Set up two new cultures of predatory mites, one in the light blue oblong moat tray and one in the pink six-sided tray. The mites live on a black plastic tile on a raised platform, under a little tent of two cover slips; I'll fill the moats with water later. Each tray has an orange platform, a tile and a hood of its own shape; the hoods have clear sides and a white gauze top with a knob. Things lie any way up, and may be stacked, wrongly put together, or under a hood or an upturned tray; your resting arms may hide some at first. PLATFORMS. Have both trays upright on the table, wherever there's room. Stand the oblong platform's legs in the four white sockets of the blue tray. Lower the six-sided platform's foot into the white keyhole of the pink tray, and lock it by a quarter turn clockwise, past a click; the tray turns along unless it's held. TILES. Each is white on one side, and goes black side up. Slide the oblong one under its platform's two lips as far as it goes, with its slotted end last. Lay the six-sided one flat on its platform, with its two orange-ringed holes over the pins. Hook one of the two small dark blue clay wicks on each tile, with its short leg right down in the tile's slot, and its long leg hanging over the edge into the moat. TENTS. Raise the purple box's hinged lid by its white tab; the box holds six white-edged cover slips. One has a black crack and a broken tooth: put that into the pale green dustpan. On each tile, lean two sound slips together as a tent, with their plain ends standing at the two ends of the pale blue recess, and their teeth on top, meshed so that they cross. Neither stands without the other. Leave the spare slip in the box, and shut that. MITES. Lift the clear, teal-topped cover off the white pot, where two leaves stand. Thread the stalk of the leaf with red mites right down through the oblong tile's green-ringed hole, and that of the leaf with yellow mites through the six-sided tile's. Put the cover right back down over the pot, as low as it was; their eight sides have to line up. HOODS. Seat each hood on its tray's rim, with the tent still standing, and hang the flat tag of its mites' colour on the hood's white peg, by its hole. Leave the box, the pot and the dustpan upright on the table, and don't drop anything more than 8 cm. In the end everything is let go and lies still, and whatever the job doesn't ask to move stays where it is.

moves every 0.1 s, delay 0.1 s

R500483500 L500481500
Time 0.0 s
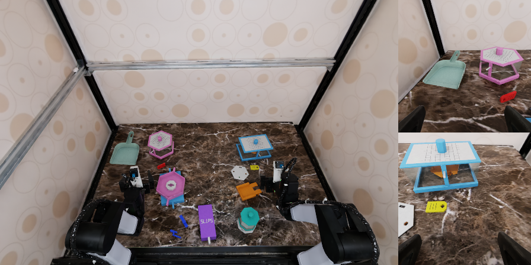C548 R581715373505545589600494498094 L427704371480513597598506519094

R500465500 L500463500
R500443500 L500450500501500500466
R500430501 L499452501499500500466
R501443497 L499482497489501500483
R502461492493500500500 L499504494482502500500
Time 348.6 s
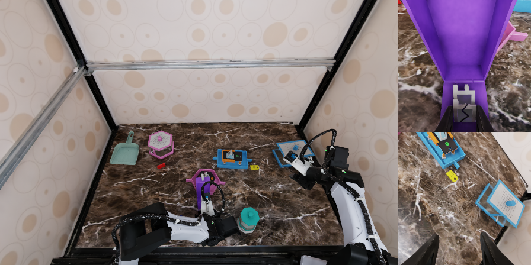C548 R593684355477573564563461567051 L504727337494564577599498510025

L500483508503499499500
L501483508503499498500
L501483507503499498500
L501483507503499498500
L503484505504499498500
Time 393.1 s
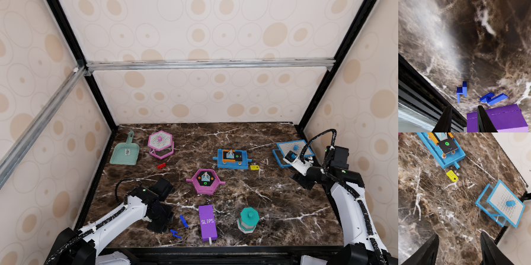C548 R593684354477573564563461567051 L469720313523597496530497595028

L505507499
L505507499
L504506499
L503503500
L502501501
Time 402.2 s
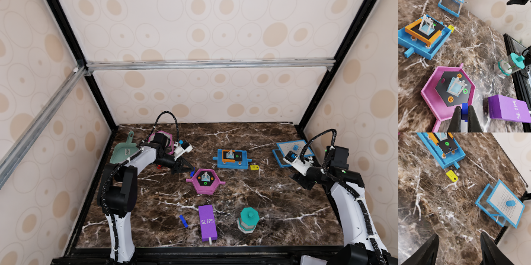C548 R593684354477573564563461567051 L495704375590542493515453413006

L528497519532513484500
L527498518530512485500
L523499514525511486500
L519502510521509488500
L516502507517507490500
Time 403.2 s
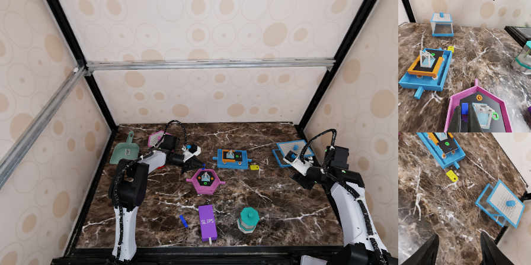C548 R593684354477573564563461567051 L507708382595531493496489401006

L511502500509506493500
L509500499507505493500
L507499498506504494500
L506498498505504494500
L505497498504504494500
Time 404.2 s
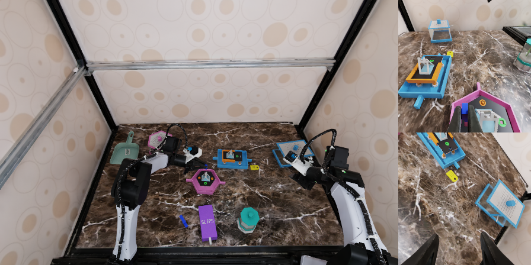C548 R593684354477573564563461567051 L510708382596526490491496400006

hold
hold
hold
hold
hold
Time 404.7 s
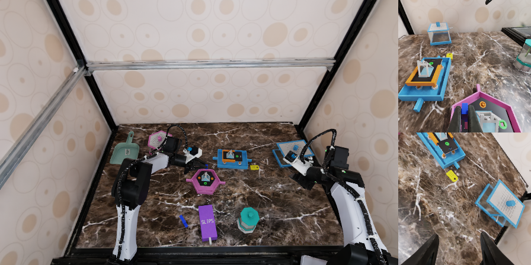C548 R593684354477573564563461567051 L510708382596525490490497400006

L499506501
L499510501500500500500
L499513501
L499510501
L499508500501500499500
L498507500
L498508500
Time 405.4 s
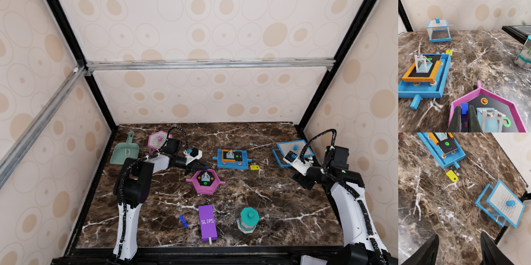C548 R593684354477573564563461567051 L510712383596525490490497401006

L498509501501499498500
L498508501
L498505501
L498500502
L498498502
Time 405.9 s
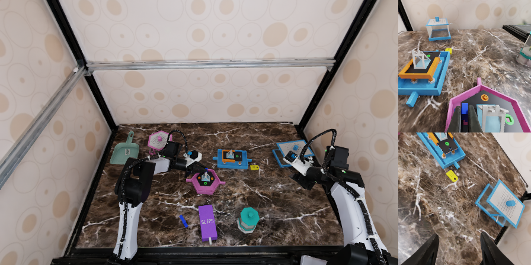C548 R593684354477573564563461567051 L510715382597524490491497400006

L498499501
L498500500
hold
hold
hold
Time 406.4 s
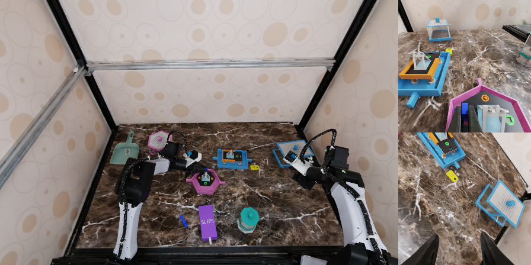C548 R593684354477573564563461567051 L510715382597523490491498400006

hold
L499499501
L498498501
L498498501
L498499501
L499499501
hold
L499499501
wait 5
L500498501
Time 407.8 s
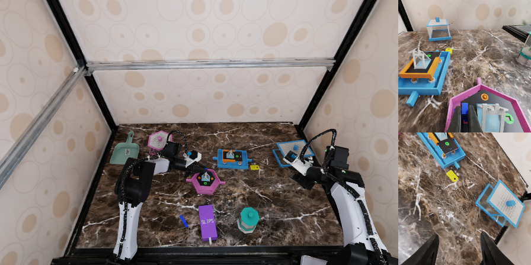C548 R593684354477573564563461567051 L510715382597523490491497400006

L500498501
L500498501
L500500501500500500500
L500502500
L500505501499500501500
L500507500
L501510501
L501513501500500500500
L501512501
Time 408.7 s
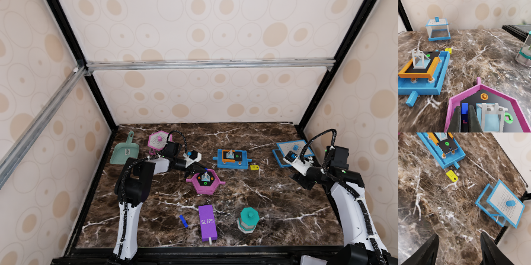C548 R593684354477573564563461567051 L510716382597523490491497400006

L501510501
L501506501
L501506501
L501506500
L501506500
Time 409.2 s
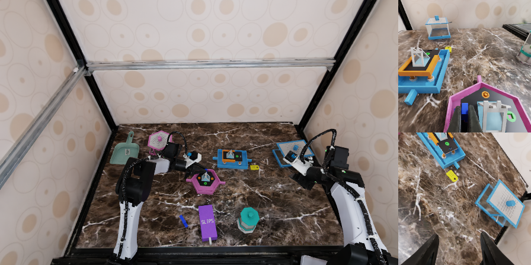C548 R593684354477573564563461567051 L510717382597523490491497400006

L501506500
L501504500
L501503499
hold
hold
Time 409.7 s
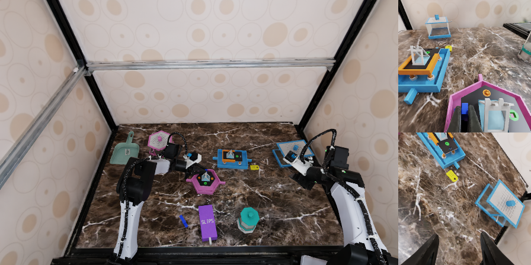C548 R593684354477573564563461567051 L510718383597523490491498400006

hold
L500501499499500501514
L500501499499500501508
hold
hold
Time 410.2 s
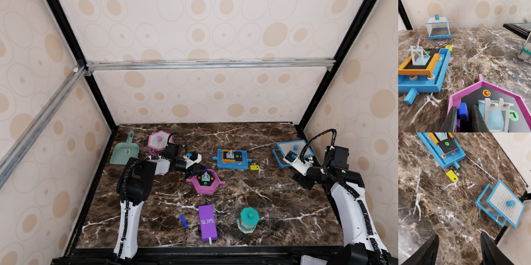C548 R593684354477573564563461567051 L510718383597523490491497400015

hold
hold
hold
hold
hold
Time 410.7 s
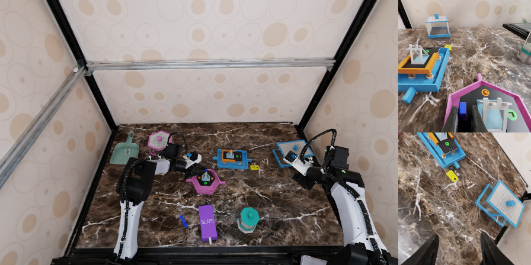C548 R593684354477573564563461567051 L510719382597523490491496401014

hold
hold
hold
hold
hold
hold
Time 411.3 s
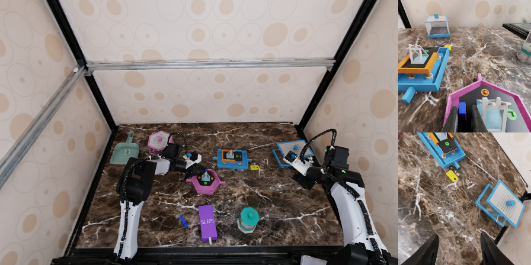C548 R593684354477573564563461567051 L510719382597524490491496401014

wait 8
R485502496498501500495 L499497502501500499500
R471505492497502500495 L498495503
R464506488496503500494 L498493504502500499500
R464505486495506501494 L497493503
R467504488495509501494 L495492501
R466506487494510501494 L492492501
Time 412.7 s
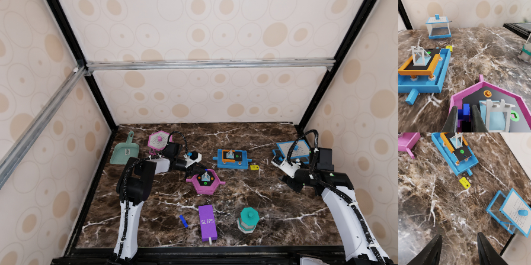C548 R580685351475576561560463571043 L510718383597524490491497400014

R476506489494510501494 L493492500
R478506489494511501494 L488487500
R475506488494511500494 L485482498
R467507486493511500494 L481478497500501499500
R475506488494510500500 L484477496
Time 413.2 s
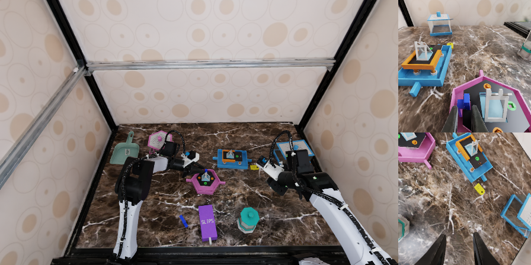C548 R565686348477579556563468571032 L506718384596525491492496400014

R479506490494511500500 L486475494501500498500
R476506492494512500500 L487474491502499499500
R467505490494511500500 L486475490501498499500
R474502494496509500500 L487480491
R476500495497511501500 L483484490499495502500
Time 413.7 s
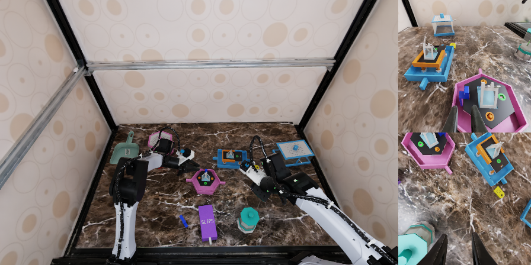C548 R548689342479584549565475572030 L500712384596527494495497400014

R474501494497511501500 L479486488499493504500
R465502491496510500500 L475485485499490506500
R472502493496509500500 L479484491500492505500
R474502495496510500500 L478484491499490506500
R473503494496510500500 L475487491498489507500
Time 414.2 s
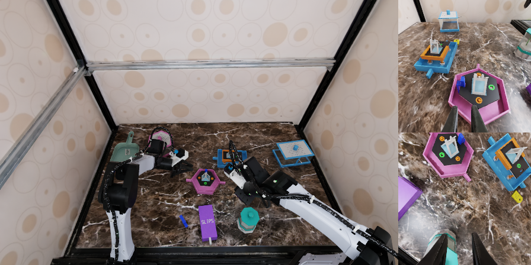C548 R536691339480587545569479570030 L492709381595532502503497400014

R466504492496509500500 L471488486497487508500
R472504492497508500500 L476488490498489506500
R474505493497509500500 L476488490498489506500
R472505493497509500500 L475490488497488507500
R464506491496508500500 L471491485496486508500
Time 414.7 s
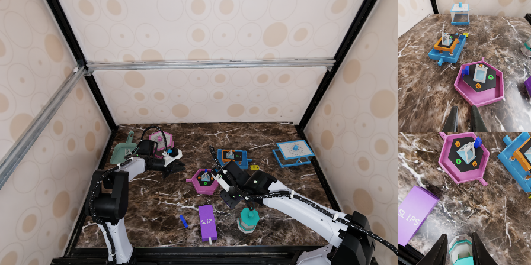C548 R523693336482589541572484567030 L483705379590540515517498402014

R472506493497507500500 L476491488497489506500
R474507493497508500500 L476490489497489506500
R473508492497508500500 L474493488496488507500
R464510490496508500500 L470493484495486508500
R472509492497507499500 L476493486496489507500
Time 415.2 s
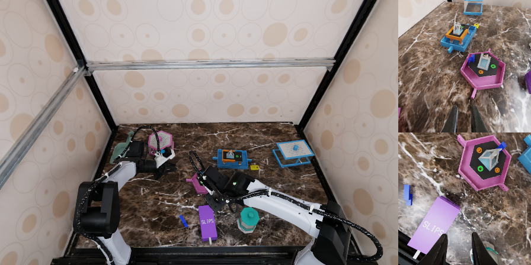C548 R509696332482591537575488565030 L472701377583549527532499405014

R474511492496507499500 L476492487497489507500
R473512492496507499500 L475495486496488507500
R466515490496507499500 L470494484496486508500
R473514490496505499500 L476495486496488506500
R475517490496505499500 L476494486496488506500
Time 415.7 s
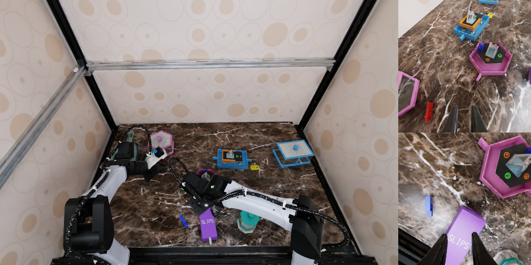C548 R493702329484593532578492562030 L460696374571558540547503412014

R475519490496506499500 L475496486496488507500
R468523490496506500500 L470495484496486508500
R474520490496505499500 L476496486497488506500
R478525491496504499500 L475496485496487506500
R478527493497504500500 L472496484495486507500
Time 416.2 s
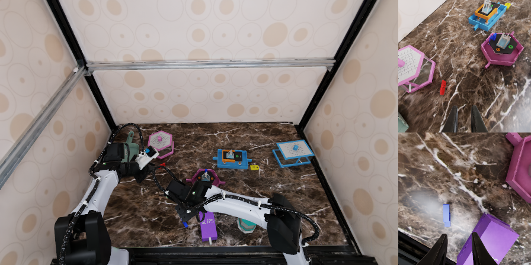C548 R484709326485595528580495560030 L451692371561564548557506418014

R477531493497504500500 L468495484496485508500
R482523494499503501500 L465491483497484509500
R488512497 L466490485497484509500
R493501500501503502500 L469490487497485509500
R496499501 L476491491498488507500
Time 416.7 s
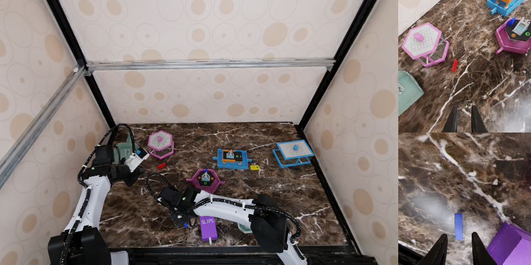C548 R478718324486596525581497558030 L438690366544571554570510429014

R498500501 L480490493500490506500
R498500501 L482489494500491505500
R498500501 L483489495501492504500
R498500501 L485488496502493504500
L487489496502494503500
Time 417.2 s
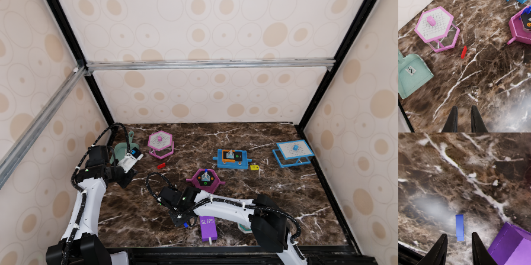C548 R478717324486596525582498557030 L431688363534576556576513436014

L489489497502494503500
R501502500 L489489497502494503500
R501502501 L489489498502494503500
L490489498503495503500
L493489500503496502500
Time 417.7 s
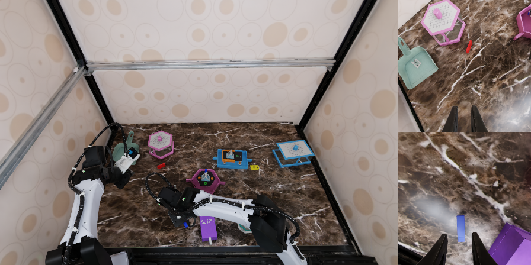C548 R477717324486596526583497556030 L427687362528577557578515440014

L495490500503497501500
L497491501503498501500
L497491501503498501500
L497491501503498501500
L497492501503498501500
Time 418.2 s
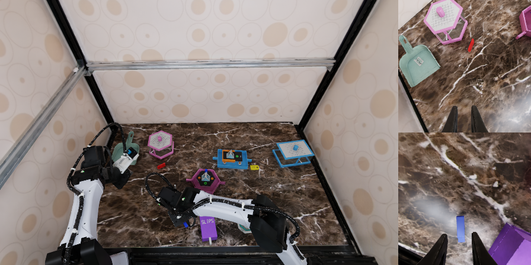C548 R477717325486595526583497556030 L426686362526577558579517441014

L498494501
L499497501
hold
hold
hold
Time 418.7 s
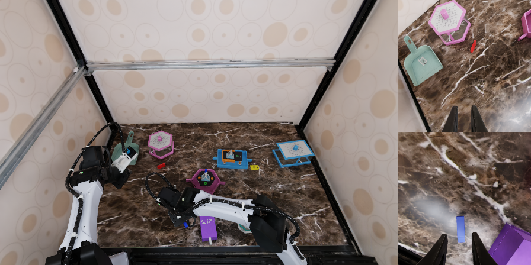C548 R477717325486595526583497556030 L426685362525577559580518443014

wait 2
R500506501
R500512502
R500512502
R500514503
R501516503
R501516503
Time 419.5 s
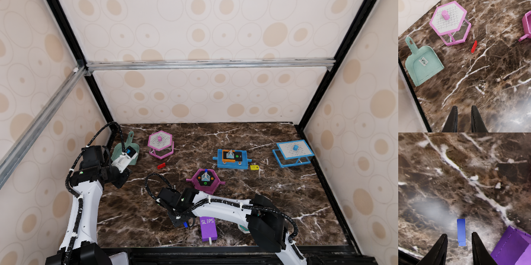C548 R476719325486595526583497556030 L425685362525576560580519443014

R502515503
R501514503
R501513502
R501514502
R502514502
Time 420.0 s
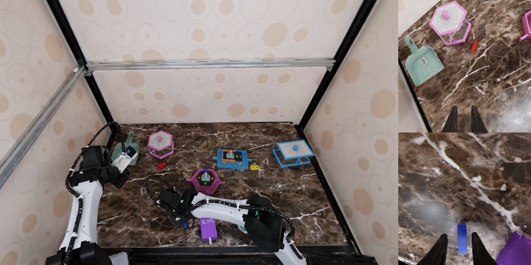C548 R476723325486595526583497556030 L425685362525576560580519443014

R502512502
R502509502
R502507502
R503506501
R503507501
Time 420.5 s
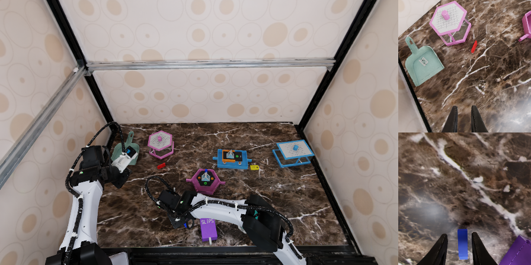C548 R476724325486595526583497556030 L425685362525576560580519443014

R503507501
R503505501
R502503502
R501501501
hold
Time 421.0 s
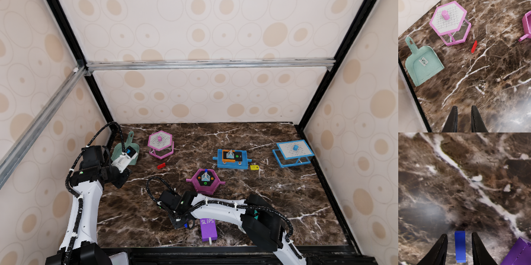C548 R476726326486595526582497556030 L425685362525576560580519443014

hold
hold
R500500499500500500494
R500500499500500500494
R500500499500500500488
R500500499500500500488
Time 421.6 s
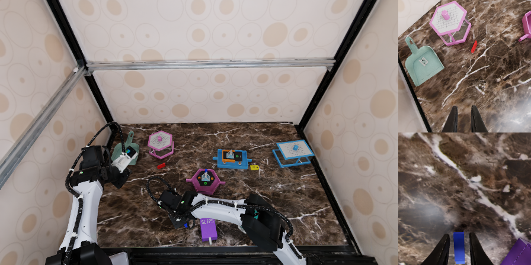C548 R476726326486596526582497556023 L425685362525576560580519443014

R500500500500500500488
R500500500500500500491
R500499500500500500493
R499499500500500500494
R499499500500500500495
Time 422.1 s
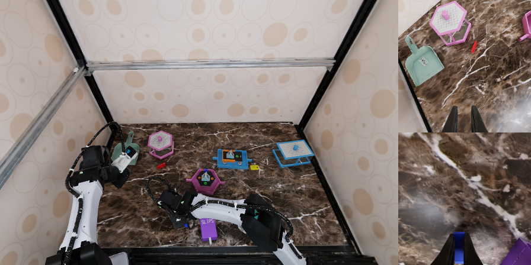C548 R477726326486596526582497556011 L425685362525576560580519443014

R500499500500500500504
hold
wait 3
R498495501
R496490502500500502500
R496485501
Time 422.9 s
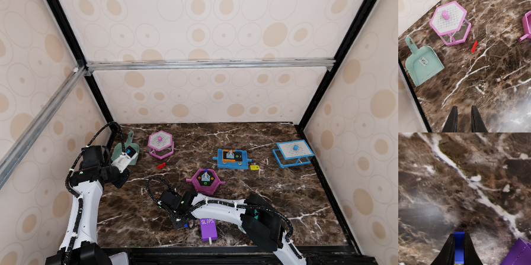C548 R476726326486596526582497556011 L425685362525576560580519443014

R497481501
R501473500499501500500
R504466500
R507468504496505502500
R511473507494508503500
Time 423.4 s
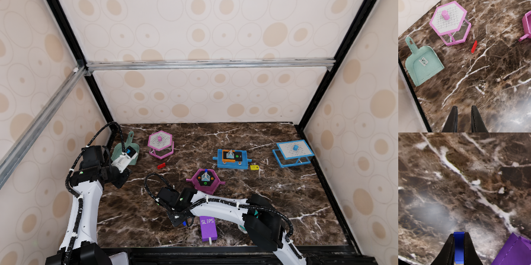C548 R475721326486596526582497556011 L425685362525576560580519443014

R514474514490513506500
R514470519488517509500
R513467521486520512500
R511464520486521514500
R510463518485521514500
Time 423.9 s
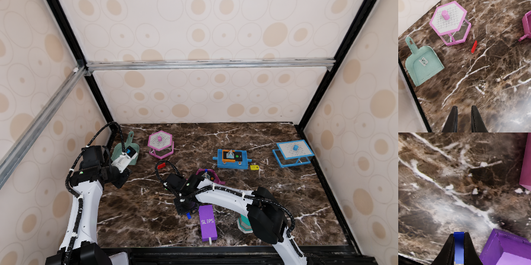C548 R482718335486598516591506541011 L425685362525576560580519443014

R509464516485521514500
R509464516485521514500
R510465516484521514500
R510464516484521514500
R509464516485521514500
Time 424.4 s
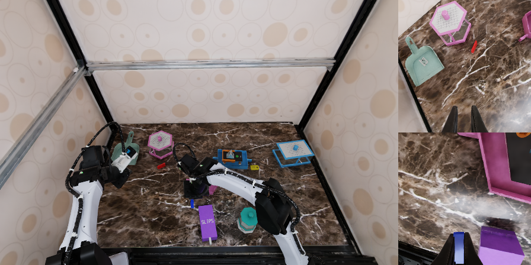C548 R488711347476597502597524509011 L425685362525576560580519443014

R509464516485521514500
R509465515484521514500
R509464516484521514500 L515500502504497496522
R509465516484521514500 L529499504507494492522
R508467514484520513500 L541499505511490488512
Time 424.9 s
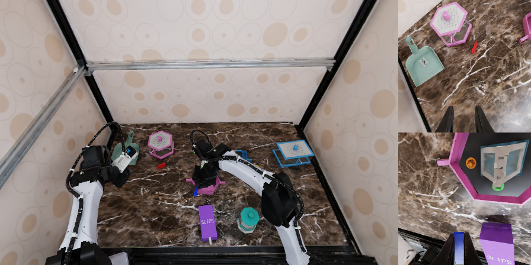C548 R494705357464593495592535480011 L427685362526575561581518444029

R507470512484519512500 L543496507513487486500
R504474508487514510500 L530494509512486487500
R504477508487514510500 L528492512512484486500
R505479509486515510500 L529492514513482486500
R504483508487513509500 L526494512512484487500
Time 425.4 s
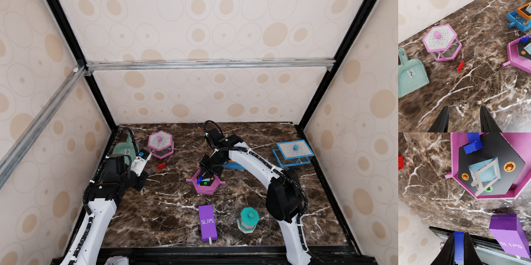C548 R499698365452588492580540456011 L445685362530564571587512452035

R506482511487514509500 L527491512513483486500
R506482512486515510500 L526489514515481485500
R504485509487513509500 L523489512514483487500
R505486511486514509500 L525488513515482486500
R504484514486514510500 L525485514516480485500
